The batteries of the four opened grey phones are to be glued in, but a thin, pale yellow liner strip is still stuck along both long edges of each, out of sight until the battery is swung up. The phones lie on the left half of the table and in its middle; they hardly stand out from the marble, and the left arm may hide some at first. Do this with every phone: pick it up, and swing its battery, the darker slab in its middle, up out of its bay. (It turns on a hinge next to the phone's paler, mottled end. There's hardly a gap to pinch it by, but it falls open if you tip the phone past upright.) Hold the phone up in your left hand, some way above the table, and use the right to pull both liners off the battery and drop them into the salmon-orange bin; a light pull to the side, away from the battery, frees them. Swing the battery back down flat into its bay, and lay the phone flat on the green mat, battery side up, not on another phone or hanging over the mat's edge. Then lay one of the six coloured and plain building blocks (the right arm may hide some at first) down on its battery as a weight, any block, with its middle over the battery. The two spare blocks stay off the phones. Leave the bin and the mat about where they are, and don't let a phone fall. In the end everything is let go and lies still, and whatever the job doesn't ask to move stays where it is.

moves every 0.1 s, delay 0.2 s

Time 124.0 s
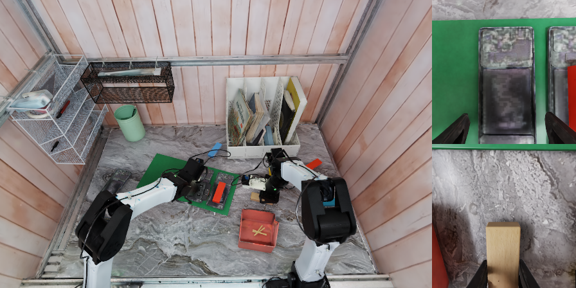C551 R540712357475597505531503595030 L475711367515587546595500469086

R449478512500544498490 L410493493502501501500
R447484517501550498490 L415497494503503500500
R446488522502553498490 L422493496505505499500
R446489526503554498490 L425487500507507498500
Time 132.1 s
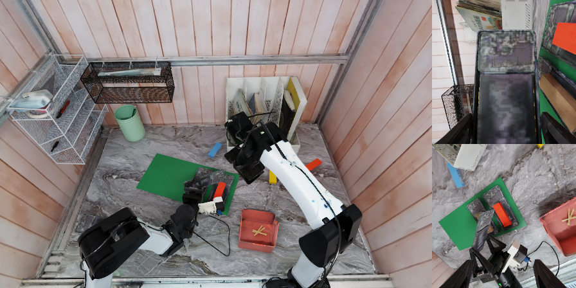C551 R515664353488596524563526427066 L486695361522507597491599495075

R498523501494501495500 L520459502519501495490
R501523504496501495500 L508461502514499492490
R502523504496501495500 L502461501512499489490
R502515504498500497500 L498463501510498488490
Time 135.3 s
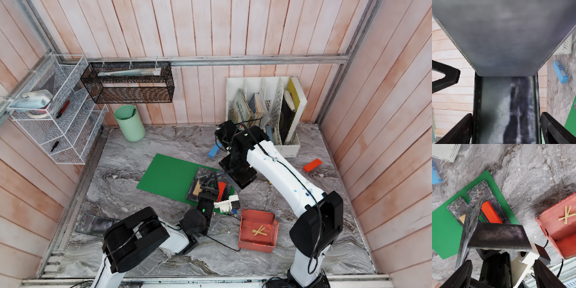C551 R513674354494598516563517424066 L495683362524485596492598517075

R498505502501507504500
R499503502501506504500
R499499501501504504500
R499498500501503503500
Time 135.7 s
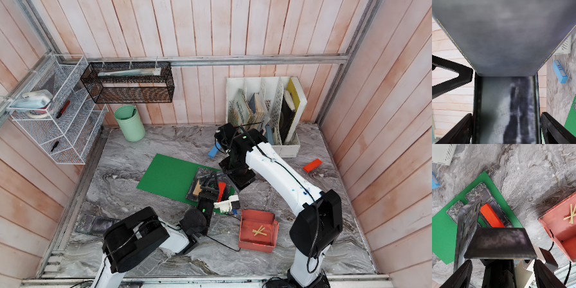C551 R512677354494598516559517421066 L495684362525486596492598517075

R500496499501503503500
R500496499501502503500
R500496498500502503500
R500496498500502503500
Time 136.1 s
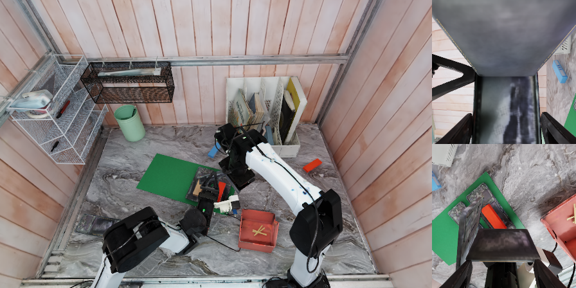C551 R512678355493598517558518421066 L495684362525486596492598517075

R500496498500502503500
R500496498
R500496498
R500496499
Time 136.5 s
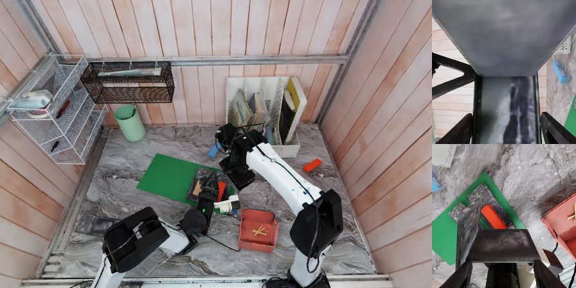C551 R512678355492598517556518419066 L495684362525486596492598517075

hold
hold
hold
hold
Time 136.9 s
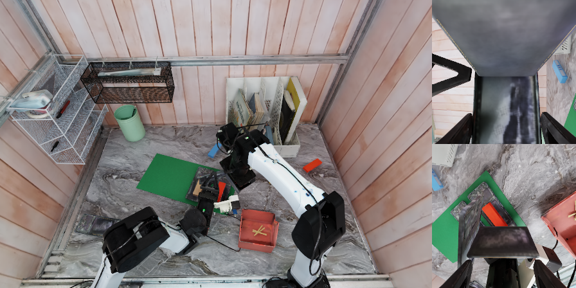C551 R512677354491598517556520419066 L495684362525486596492598517075

R500502500
R500504501
R500506501
R499506502
R499506502
R499505502
R499504502
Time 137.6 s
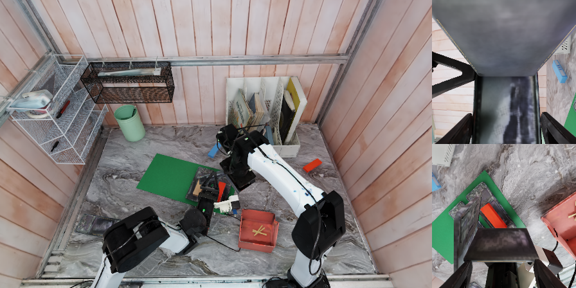C551 R512678355491598517556519419066 L495684362525486596492598517075

R500502502
R500501502
R500502501
hold
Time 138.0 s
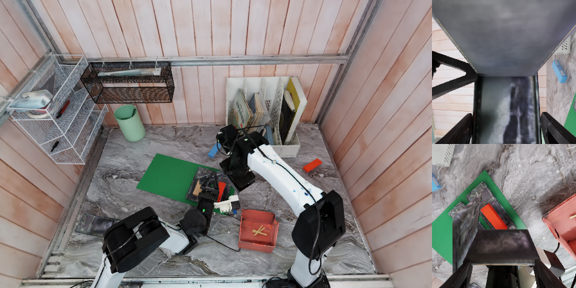C551 R512679355491598517556519419066 L495684362525486596491598517075

hold
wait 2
R499501500500500499477
R499500500500500499477
R499500500500500499487
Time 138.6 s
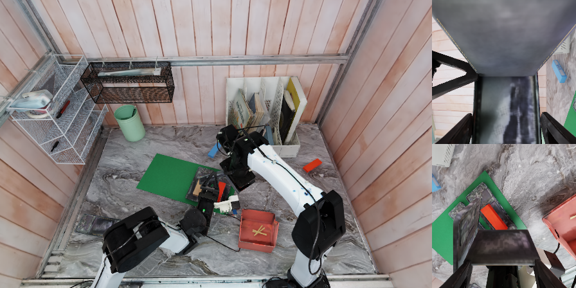C551 R512679355491598517556519419056 L495684362525486596491598516075

R500501500500500499492
R500501500500500499492
R501500501500500499492
R502493499
R503485498
R503470496503500501490
R505459494505500503490
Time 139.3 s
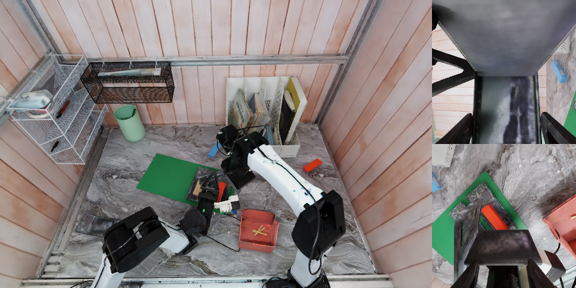C551 R512678355491598517556520419051 L495683361525485596492598517075

R506451493507500504490 L499506502498499502490
R507444491509500506490 L500512502496499504490
R506446491510500506490 L500518502495499507490
R506450492510500506490 L499525503494498509490
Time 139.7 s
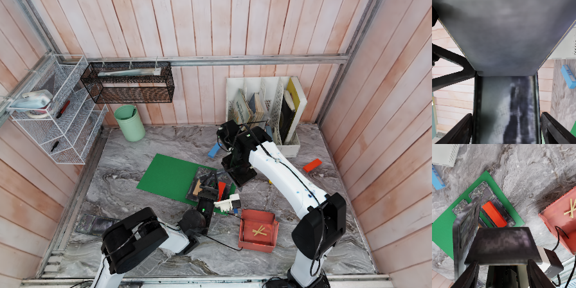C551 R513671353490598517556520419051 L496677360525478594501598522075

R505460495509500505490 L497531504493497511490
R505466497509501505490 L496536506491496512490
R504469498509501505490 L496539506491496514490
R504470499509501505490 L495539506491496514490
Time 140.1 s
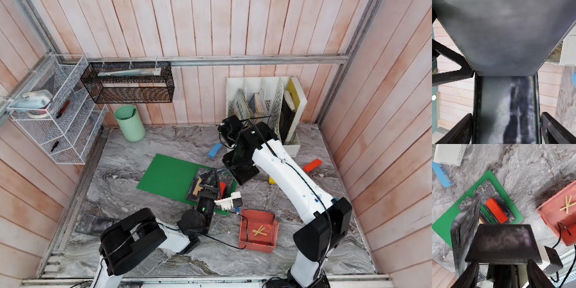C551 R513666352489598518556521420051 L496673360526474593506597525075

R504470499509501505490 L495539506491496514490
R504470499509501505490 L495539506491496514490
R504471499508501505490 L495540506491496514490
R503476500507500504490 L494543506490495515490
R502486501505501502490 L492548507489494516490
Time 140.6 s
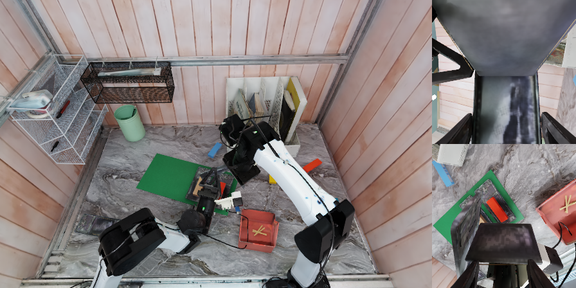C551 R514662351487597522556525421051 L497671359527473592508596526075

R501512501497500497490 L495525505495497508490
R497532505490500494490 L499498502
R495534505490499494490 L501485499505501494490
R496525503492499496490 L502483498505501493490
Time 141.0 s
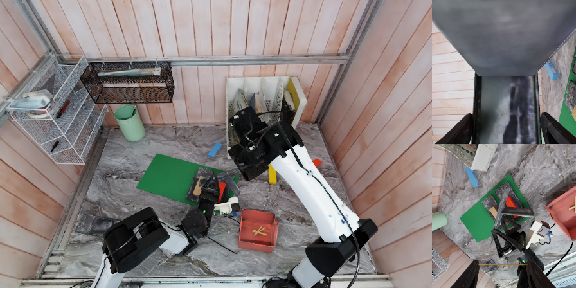C551 R515652351482593532553537424051 L494688362524491597486598512075

R497511500496499499490 L502484498505501494490
R498500500 L503487499504501495490
R498498499 L503491499502501496490
R498498499 L503494499
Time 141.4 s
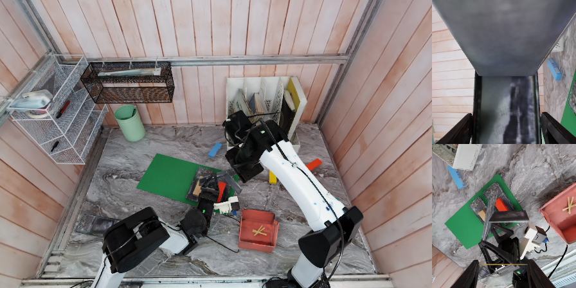C551 R515659351486596526554529421051 L494685361524488596490598515075

R498498499 L503497500
R499498500 L502498500
R499498500 L501499500
R500498500
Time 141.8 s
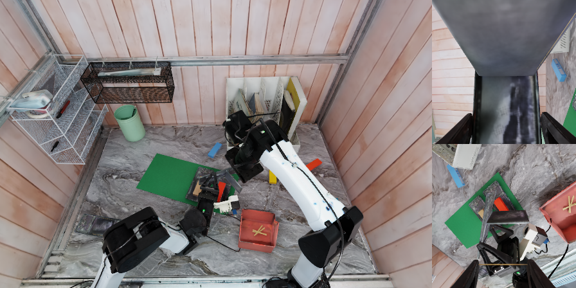C551 R514659351485596525554529421051 L494684362524486596491598516075

R500498500
hold
hold
hold
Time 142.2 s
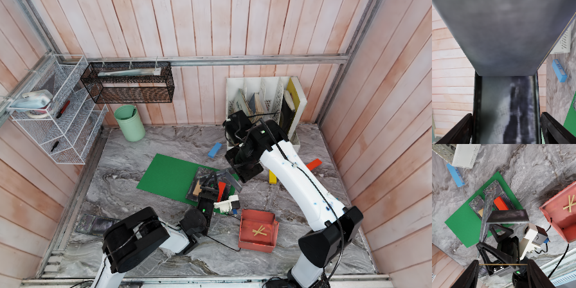C551 R514659351485596525555529421051 L494684362524486596492598516075

R505498493502497499490 L501500500499501496490
R511498486503493498490 L501500500497502490490
R526499466506484496490 L501500500494504476490
R538499451509476494490 L501499500491506463490
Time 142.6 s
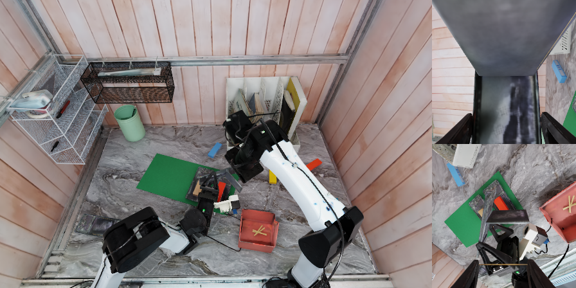C551 R515659350485596525557529423051 L494684362524486596495599516075

R542509445511471492490 L502499500486509447490
R539517450512468492490 L502498499483510434490
R528542466510469491490 L503498499481512426490
R518561480509472491490 L503497499480512422490
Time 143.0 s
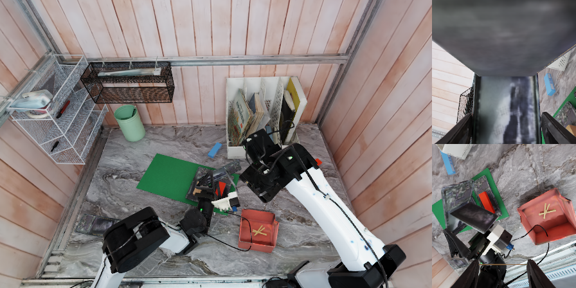C551 R528660331482594529575532442051 L494684362524486596538592504075

R507571492508475493490 L503496499479512420490
R501569499509477496490 L503496499479512419490
R497552506510482499490 L503495499479512418490
R495540509510485500490 L502493499479512418490
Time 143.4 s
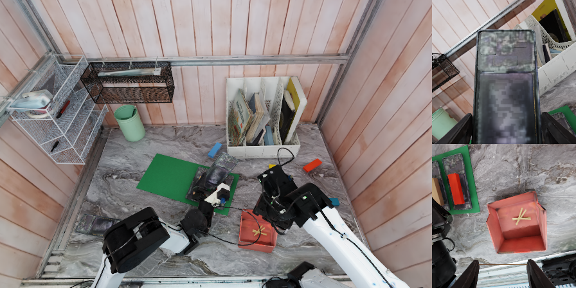C551 R536683322485595527590525463051 L495684361524487596590540483075

R492524511509490502490 L506494497481510418490
R493518510507494502490 L510495495483508417490
R494510508505497502516 L515496492485506418490
R496506506504498502516 L515503491485505420490
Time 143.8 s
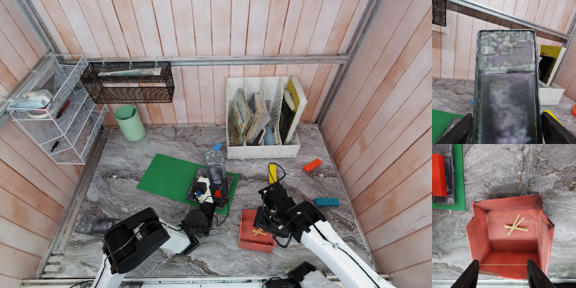C551 R535695322482594531593526476051 L497682361523485596587458473075

R497504504502499501512 L511513493486503429490
R498503502 L507517495486501437490
R498503501 L504516497488500449490
R499504500 L503515498490500458490
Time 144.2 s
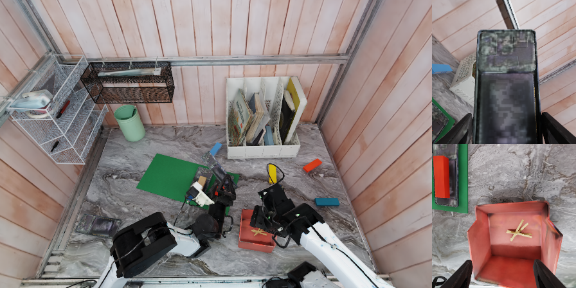C551 R535695324481592533593528478065 L504680358516481597529407477075

R499504500 L502516499492499471490
R499504500 L502518500493499482490
R499503500 L501520500494499493490
L501519500495499500490
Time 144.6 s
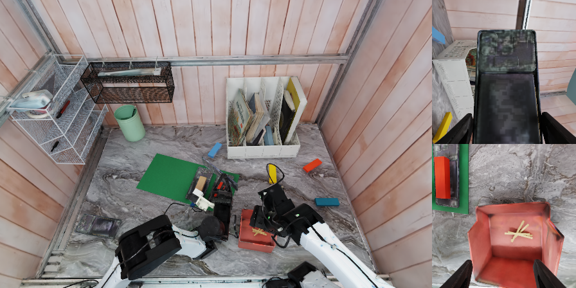C551 R535696324480592533593528478065 L505679357509481598488402482075

L502519501495499505490
L502519501496499507490
L503519500496499508490
L503518500496499509490
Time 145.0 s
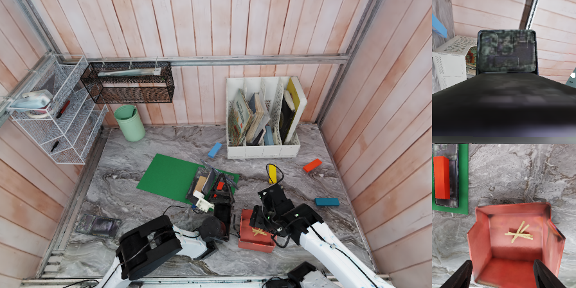C551 R534696324480592533593528478065 L504679357508482598480403484075

L503517500496499509490
L502512500497499507490
L501507500499499505490
L500503500500499503490
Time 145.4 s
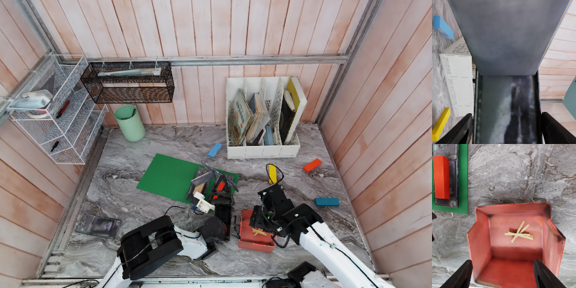C551 R534696324480592533593528478065 L505683357509485599485402487075

hold
L500498500
L500496500
L500497500
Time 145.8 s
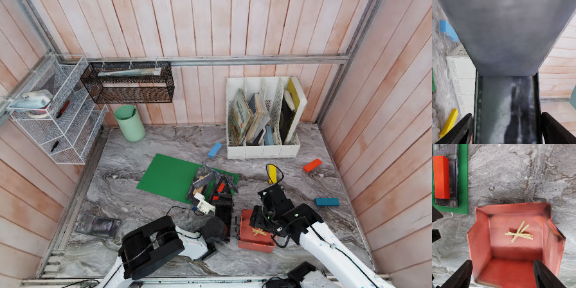C551 R534696324480592533593528478065 L505684357508486599489401487075

L500498500
L500498500
L499498500
hold
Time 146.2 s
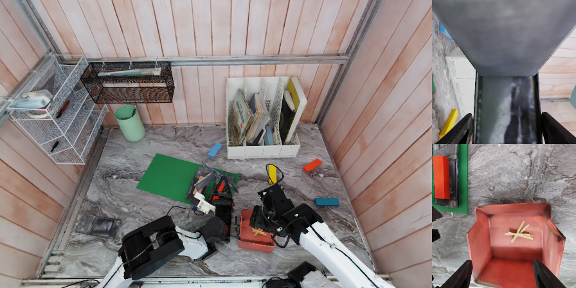C551 R534696324480592533593528478065 L505684357508486599489401487075

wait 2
R500492500501499500500
R500483500501497499500
R500460500503494497500
R500437502505490495500
R500420502506487493500
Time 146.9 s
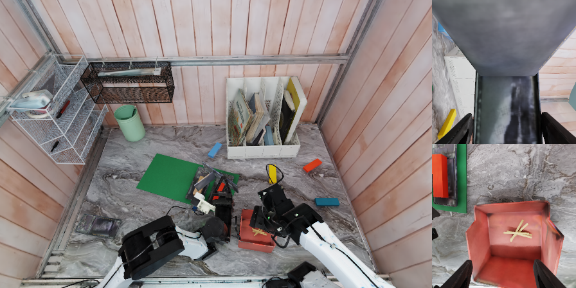C551 R535694324481593532594527478065 L505684357508486599488402487075

R504418497505486490500
R502430496503484486500
R499440497503484484500
R483464506503482482500
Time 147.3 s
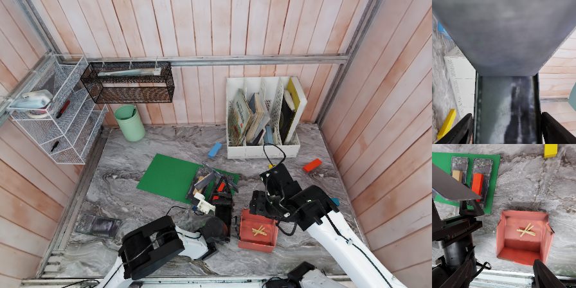C551 R531666327478590539596527493065 L505683357508486599488402487075

R470480515505481482500
R454496526507480482500
R445502536510479482500
R437501543513478484500
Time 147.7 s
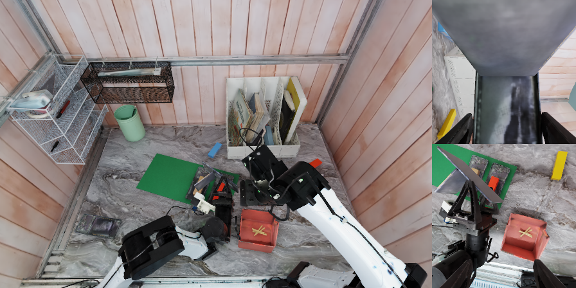C551 R520658331484592535598511514065 L505683357508486599488402487075

R433499547515478486500
R434496547515478488500
R436496545515478489500
R449500538511482489500
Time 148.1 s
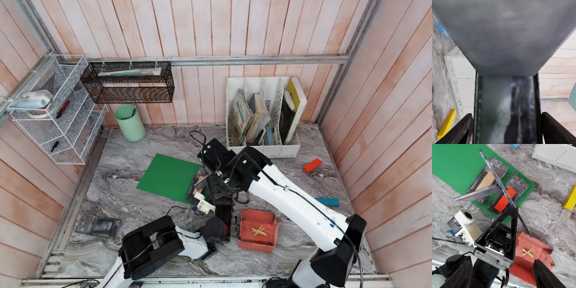C551 R498663343490592538592494538065 L505683357508486599488402487075

R461505531507485489500
R481514522499492488500
R496522514492497487500
R506522507490500487500
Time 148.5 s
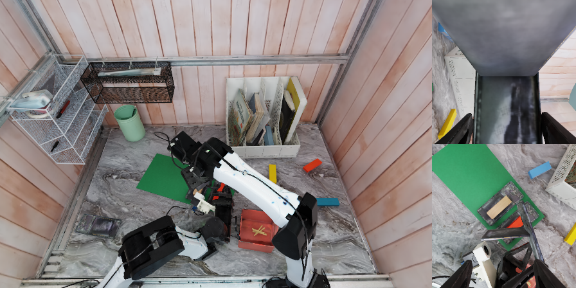C551 R482666354491591541584485551065 L505684357508486599488402487075

R509520503490501489500
R510510500493500493500
R508502499496500496500
R505498498
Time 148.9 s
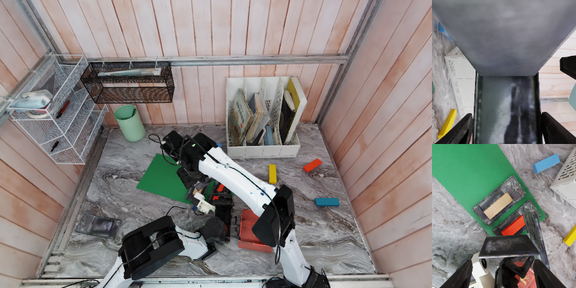C551 R482673356501594533583481553065 L505684357508486599488402487075

R503497500
R502498501
R501498501
hold
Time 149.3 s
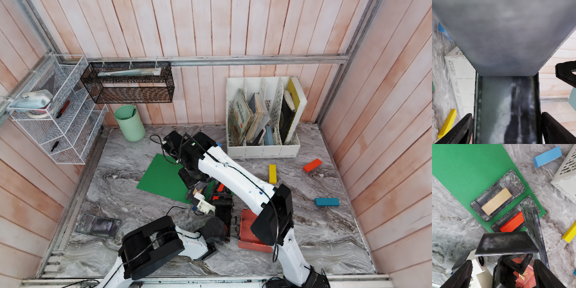C551 R483673355502595532582480553065 L505684357508486599488402487075

R501501501
R501503501
R501502501
R500500500
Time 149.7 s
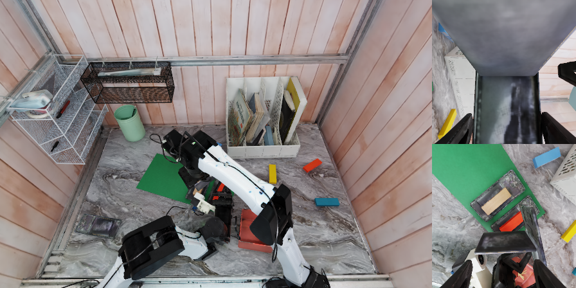C551 R484673355503595531582480554065 L505684357508486599488402487075

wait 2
R500502501498499501500
R501504502496497502500
R501507502495497502500
R501508502495498501500
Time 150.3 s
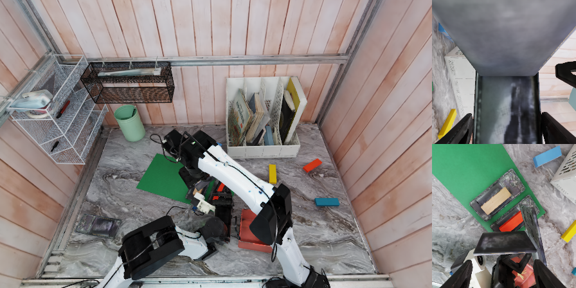C551 R484673356502595530582481554065 L505684357508486599488402487075

R499510500497498501500
R498510499
R498508499
R498503500
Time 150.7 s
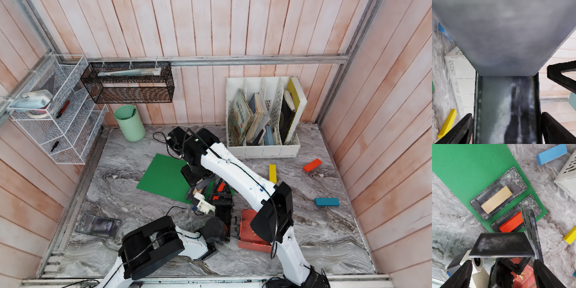C551 R485675356501596526581484556065 L505684357508486599488402487075

hold
hold
hold
hold
